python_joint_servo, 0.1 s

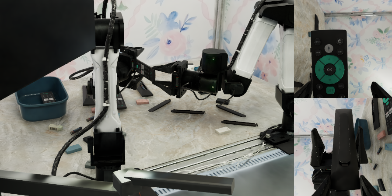R joints 62 96 26 70 24 91, 253 29 167, 78 62 -1, -1 0 -100, 43. L joints -22 101 35 67 44 -89, 346 39 180, 41 -91 2, -2 1 100, 84. Camera -829 658 639, 80 -44 -40, -48 -88 1
right.servo_j([1.087, 1.675, 0.448, 1.223, 0.413, 1.580])
right.gripper.move(0.043)
left.servo_j([-0.376, 1.763, 0.608, 1.177, 0.763, -1.555])
left.gripper.move(0.084)

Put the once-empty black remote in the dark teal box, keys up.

right.servo_j([1.089, 1.679, 0.446, 1.238, 0.441, 1.580])
right.gripper.move(0.032)
left.servo_j([-0.372, 1.771, 0.597, 1.166, 0.759, -1.562])
left.gripper.move(0.085)
